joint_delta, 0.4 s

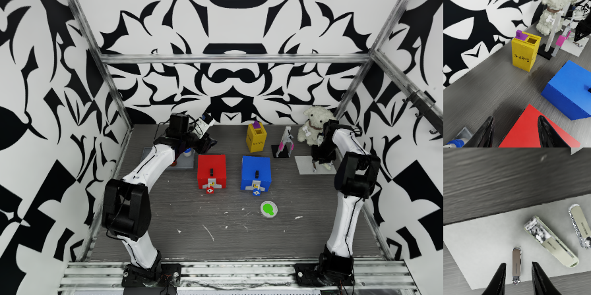R joints -12 136 117 -65 0 -1, 479 -410 37, 11 -2 -99, -20 -98 0, 26. L joints -13 100 81 -17 29 20, 460 107 221, 55 -65 -53, -76 -65 0, 46. Camera -128 72 892, 63 -1 -78, -1 -100 1

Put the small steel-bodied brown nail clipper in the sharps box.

R502512473523499507499
